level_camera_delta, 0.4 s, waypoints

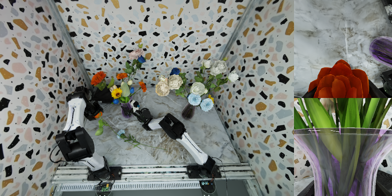R -152 733 559, -79 -33 52, 55 0 83, 75. L -318 695 437, 14 97 22, 69 -25 68, 57. Camera 881, 1 76 64, 100 -1 0

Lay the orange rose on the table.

R500500500500500500494 L474584531476477492495
